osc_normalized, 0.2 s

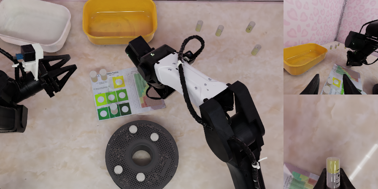R 412 -105 21, 25 -28 -93, -81 -58 -4, 21. L 414 176 150, 53 -85 3, -83 -51 23, 42. Camera 20 -6 877, 38 -2 -92, -1 -100 2

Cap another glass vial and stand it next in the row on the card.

[-0.001, 0.001, -0.021, -0.005, 0.005, 0.000, 1.00, 0.000, 0.000, 0.000, 0.000, 0.000, 0.000, 0.10]
